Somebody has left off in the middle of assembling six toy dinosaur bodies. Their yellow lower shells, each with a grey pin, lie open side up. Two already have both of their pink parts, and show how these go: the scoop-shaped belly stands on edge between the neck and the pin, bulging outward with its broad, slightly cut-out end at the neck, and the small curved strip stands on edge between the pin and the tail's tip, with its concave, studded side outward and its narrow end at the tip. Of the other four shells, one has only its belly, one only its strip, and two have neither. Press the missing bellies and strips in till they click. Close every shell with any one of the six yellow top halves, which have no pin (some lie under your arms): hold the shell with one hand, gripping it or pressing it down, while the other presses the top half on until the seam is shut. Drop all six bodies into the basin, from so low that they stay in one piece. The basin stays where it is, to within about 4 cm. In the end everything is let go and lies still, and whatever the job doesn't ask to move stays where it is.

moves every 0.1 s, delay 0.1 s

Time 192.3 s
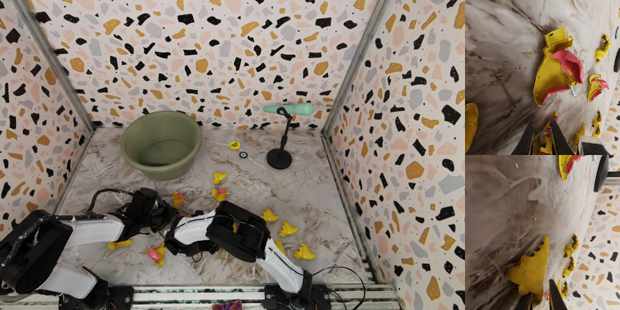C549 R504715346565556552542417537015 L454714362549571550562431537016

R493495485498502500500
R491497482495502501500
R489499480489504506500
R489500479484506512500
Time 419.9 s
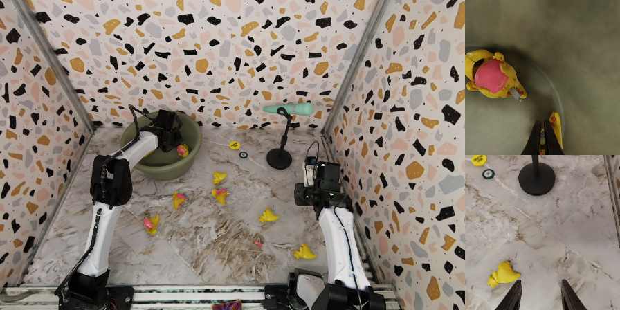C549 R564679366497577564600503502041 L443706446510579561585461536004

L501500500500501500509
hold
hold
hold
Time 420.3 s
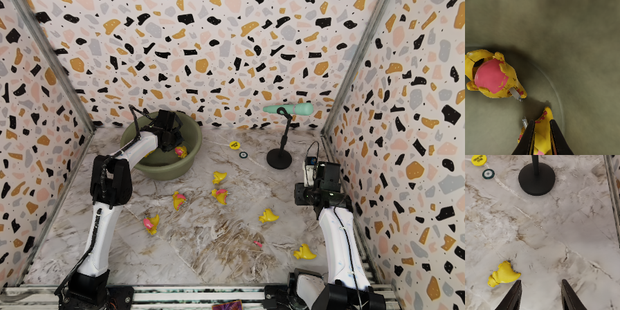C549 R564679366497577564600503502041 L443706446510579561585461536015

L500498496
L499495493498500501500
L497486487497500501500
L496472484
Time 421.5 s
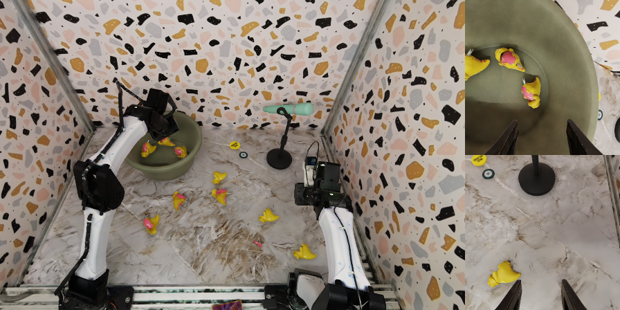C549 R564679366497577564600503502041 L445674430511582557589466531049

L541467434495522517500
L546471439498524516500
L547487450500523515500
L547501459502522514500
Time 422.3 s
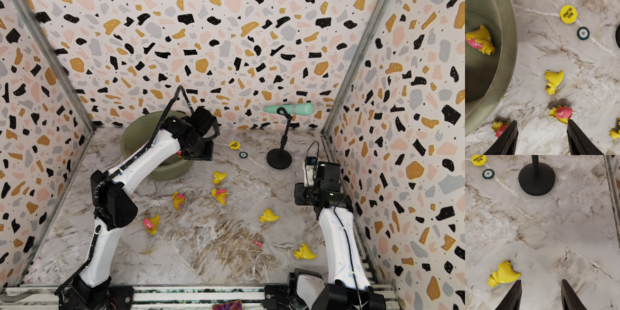C549 R564679366497577564600503502041 L479677398514590541599491485050

L526570514502508507500
L523577515501506508500
L515565511500504507500
L510547509501502506500
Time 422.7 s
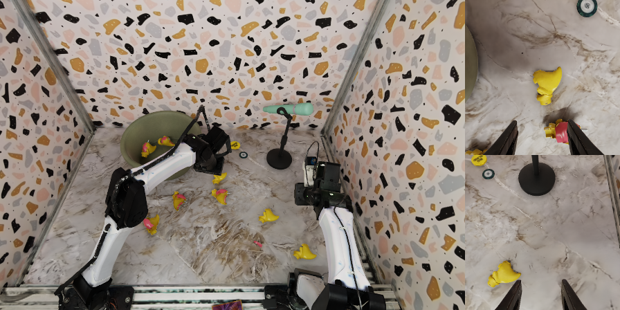C549 R564679366497577564600503502041 L487699400512592538597497476050

L504523507502501504500
L500510506503500503500
L497504505502499502500
L497504504502499502500
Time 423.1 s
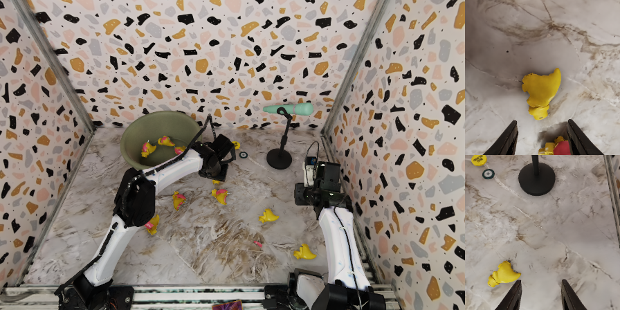C549 R564679366497577564600503502041 L490707400511592537597499474050

L496505503501499503500
L496505502501499503500
L496505501501499503500
L497505501
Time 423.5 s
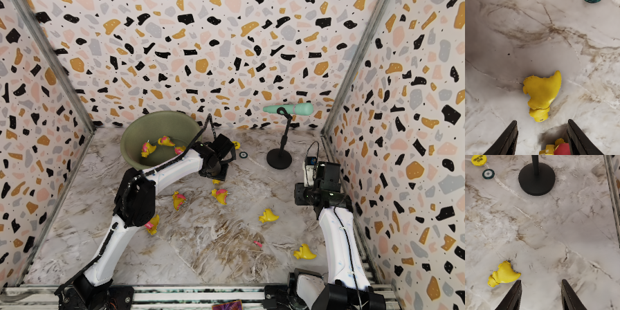C549 R564679366497577564600503502041 L490707401511592539597500474050

L497505500
L498505500
L498504499
L499502499
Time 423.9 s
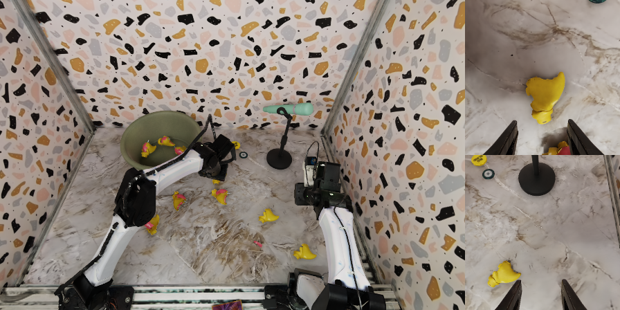C549 R564679366497577564600503502041 L489708402509591540597501475050

L500501499
hold
hold
L502503500501501498500
L504506501502501497500
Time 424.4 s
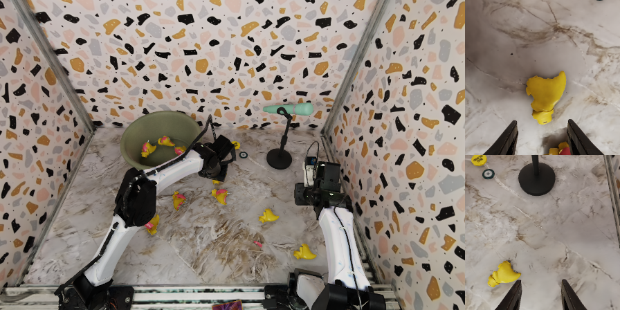C549 R564679366497577564600503502041 L489708401509592539597502475050

L502514497501501497500
L502514496502501497500
L502511498502501497500
L504503502502501496500
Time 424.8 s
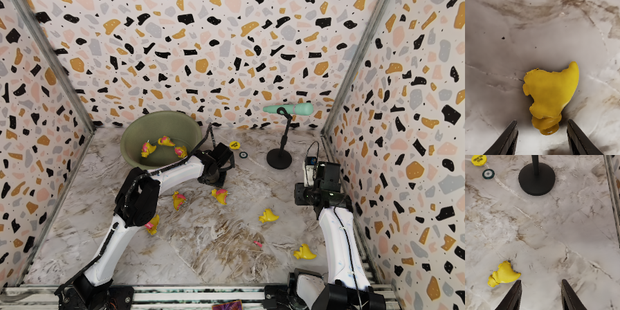C549 R564679366497577564600503502041 L487718399507593537597503475050

L505499503502501496500
L503500500
L502501498
L501500496
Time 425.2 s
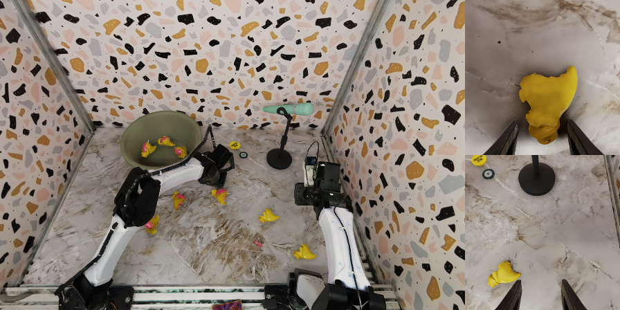C549 R564679366497577564600503502041 L489718401509591540597501474050

L500500495
L500500494
L500500494
L500500494
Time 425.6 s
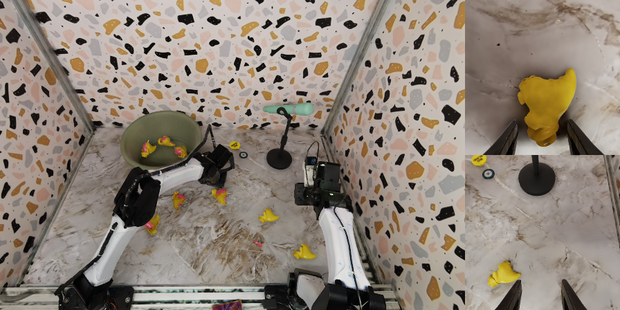C549 R564679366497577564600503502041 L489718401510591541597501474050

L499500495
L499500495
L499500495
L500500495
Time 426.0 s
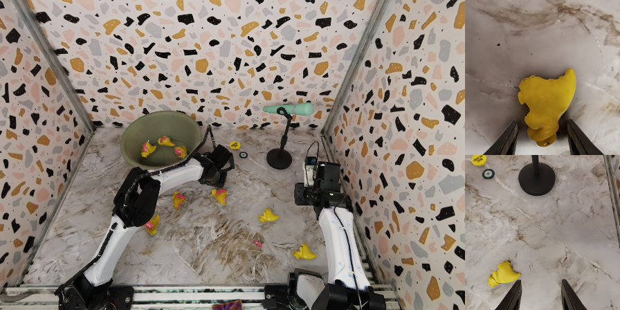C549 R564679366497577564600503502041 L489718401510591541597501474050

L499500495
L499500495
L499500496
L499500498
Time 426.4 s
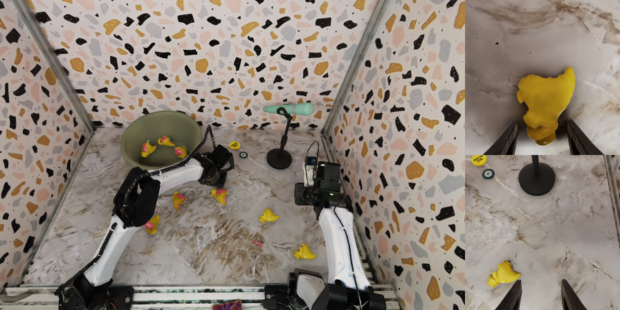C549 R564679366497577564600503502041 L489718401511591540596500474050

hold
hold
hold
hold
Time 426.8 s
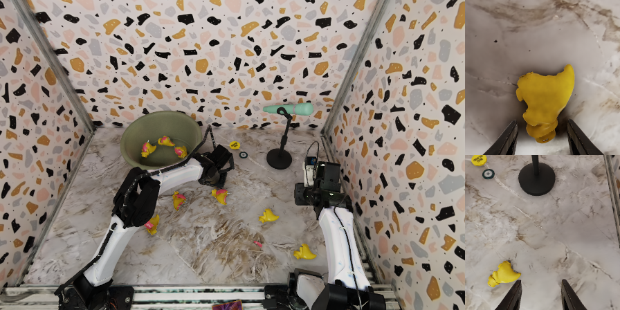C549 R564679366497577564600503502041 L489718400511591540596500473050

hold
L500499500500499501460
L500499500500499501460
L500500501500499500469
L500500503501499500472
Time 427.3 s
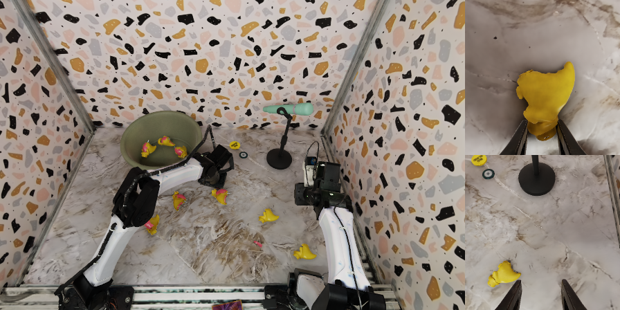C549 R564679366497577564600503502041 L489718399511592539596500473029

L501500503501500500472
L502500503501500500472
R490505499496490500482 L499497501500500501490
R479510499492481500482 L497495498499500502490
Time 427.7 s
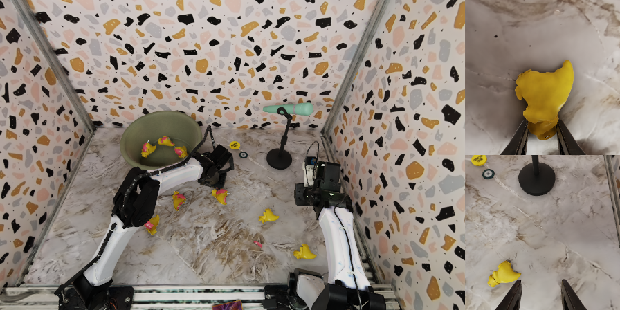C549 R563679366497577564600503502036 L488718399510592538596500474029

R463517504487467501491 L495486496498501503490
R450521509484457502500 L494477496498502503490
R439523511483449505500 L487456496498502502490
R435525510482445508500 L482437499
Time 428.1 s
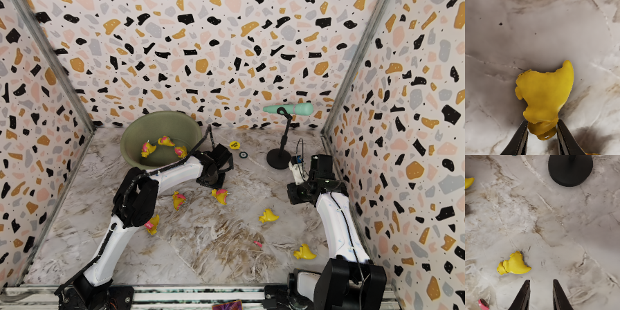C549 R556684368483583552597505524023 L486717397507594534596503473029

R432525508483444513500 L478413505504501497490
R430525505483443517500 L474394513508500495490
R427525502483445522500 L478401519511499493490
R426524501483446526500 L483420516510500494490
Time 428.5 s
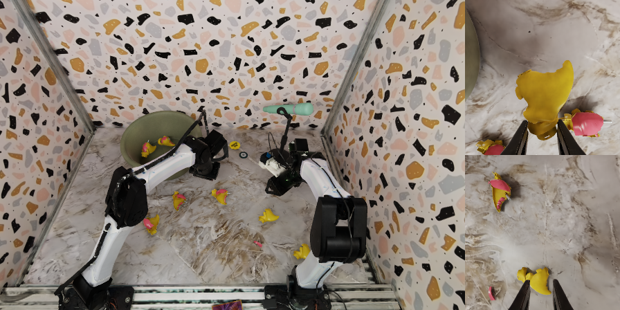C549 R534694376453587514566524572023 L480697396506595532596503473029

R428525504483452527500 L489454507506501497490
R431526506484457528500 L495476504504502498490
R445521503486468523500 L498487504503501499490
R458515498488477519500 L500487506505501498490
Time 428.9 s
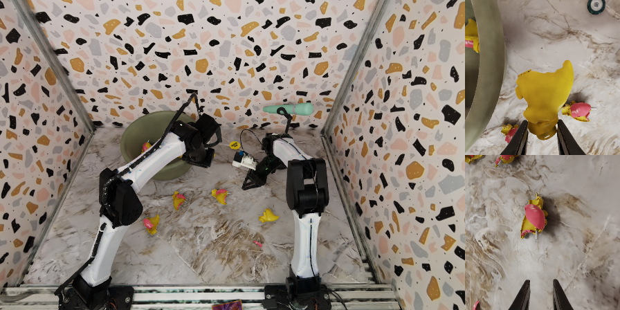C549 R513705386438575477519542589023 L477685398508593535597501474029

R477503488490487513500 L501486508506501497490
R489495484491494509500 L502485510506501497490
R495494481490497505500 L502486509506501497490
R496496483491498504500 L501486508505500497490
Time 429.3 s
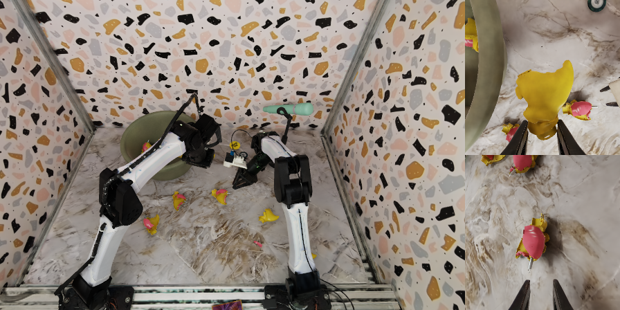C549 R506708388434568467501545589023 L477685398508594534596502473029

R497497485491499503500 L501487507505500497490
R497498486491499503500 L501489504504500498490
R497499488492500502500 L501493502
R498501491494500501500
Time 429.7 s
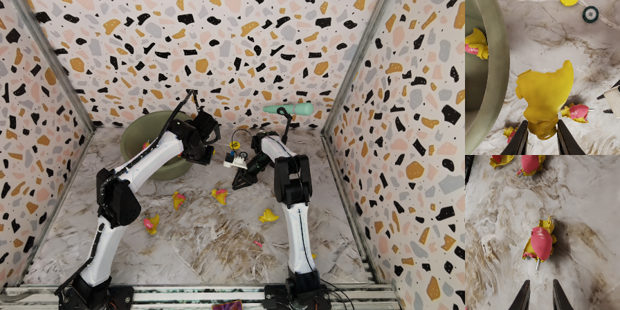C549 R505707386433565464499548588023 L477681399511592539596500473029

R499502494496500500500 L500503500
R499502496 L499505499
R500503497 L499505499
R500502499 L499505499
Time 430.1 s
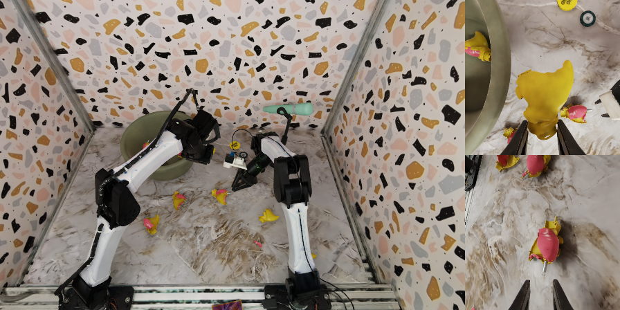C549 R505707384433563461499551586023 L477680400511591539596500473029

L499504499
L499504499
L499504499
L499504500
L500503500
hold
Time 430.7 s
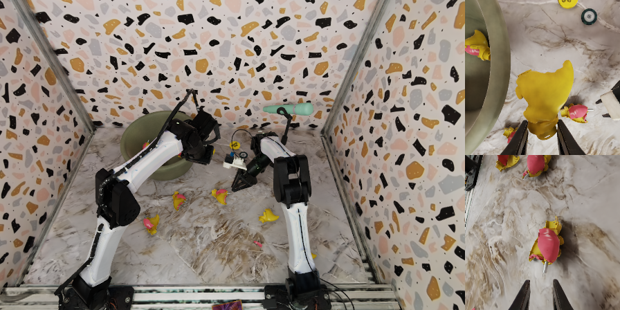C549 R505707384433563461499551586023 L477681399511591539596500473029

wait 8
R503506503502502495500
R505511507505505489500
R505510504507506485500
R504502503510506483500
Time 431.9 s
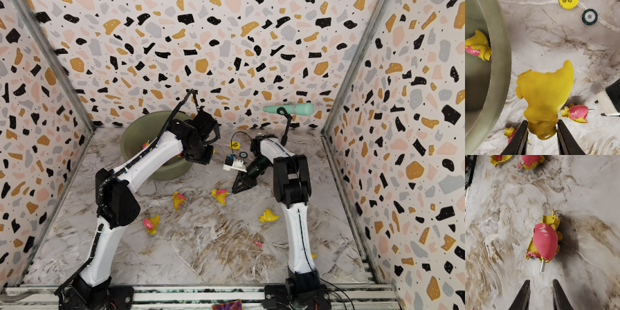C549 R505711383435565461503554584023 L477681400511591539596500473029

R500491504513505486500
R497486507514504489500
R495490509512504493500
R495495509509503496500
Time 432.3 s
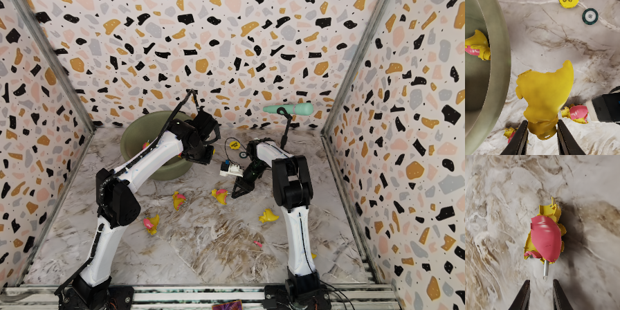C549 R505713380444575465512549586023 L477681400510592539596501473029

R495497508507502498500
R494496508507501499500
R495494507506501499500
R496493506506500499500
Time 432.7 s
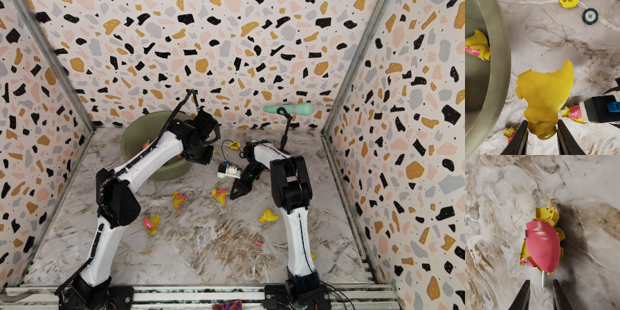C549 R503715380445577467515547587023 L477681400510592539596501473029

R498492507506500500500
R499491507506500500500
R500491507505500500500
R500491507505501500500
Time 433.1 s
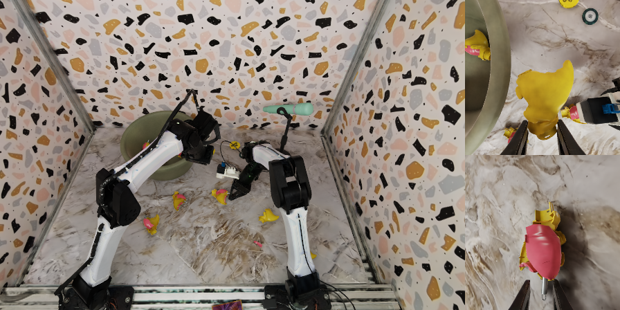C549 R502716380446577467515547587023 L477681400510592539596501473029

R500491507505501500500
R500491507505500500500
R500491505504500500500
R500492503503500500500
R499495503
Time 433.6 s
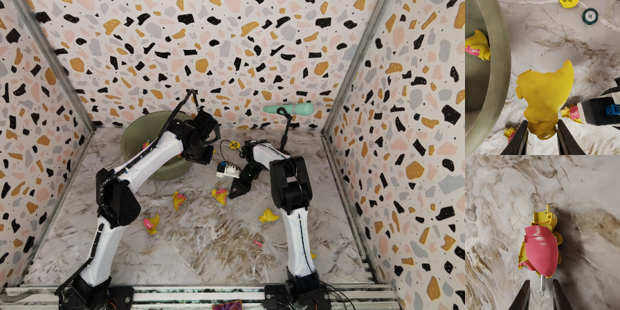C549 R503714381446579470515544588023 L477681400510592539596501473029

R499498502
hold
hold
hold
R499500501500500500477
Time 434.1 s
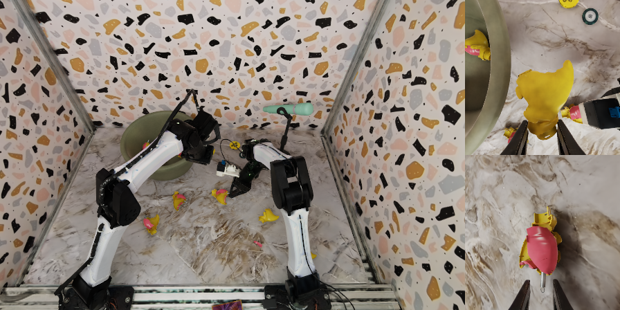C549 R503713381446579471515543589023 L477681400510592539596501473029

R499500501500500500477
R500500501500500500493
hold
hold
